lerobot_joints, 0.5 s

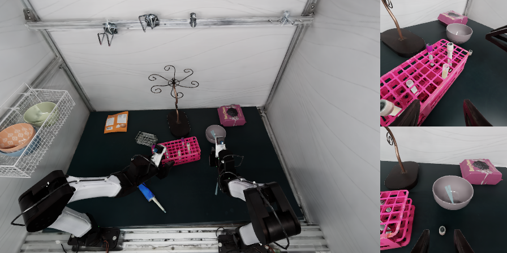R joints 17 85 26 38 7 3, 389 -204 111, 92 16 -36, 18 -98 1, 34. L joints -44 87 33 29 -6 -7, 313 31 111, 72 -54 -43, -57 -82 8, 59. Camera -112 -110 876, 64 5 -77, 6 -100 -1
{"right_j1.pos": 17.2, "right_j2.pos": 85.2, "right_j3.pos": 26.2, "right_j4.pos": 37.7, "right_j5.pos": 7.0, "right_j6.pos": 3.0, "right_grip.pos": 36, "left_j1.pos": -43.7, "left_j2.pos": 87.3, "left_j3.pos": 33.0, "left_j4.pos": 28.8, "left_j5.pos": -6.4, "left_j6.pos": -7.2, "left_grip.pos": 64}

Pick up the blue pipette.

{"right_j1.pos": 17.2, "right_j2.pos": 85.2, "right_j3.pos": 26.2, "right_j4.pos": 37.7, "right_j5.pos": 7.0, "right_j6.pos": 3.0, "right_grip.pos": 37, "left_j1.pos": -49.5, "left_j2.pos": 79.3, "left_j3.pos": 47.2, "left_j4.pos": -22.9, "left_j5.pos": -19.2, "left_j6.pos": -47.2, "left_grip.pos": 65}
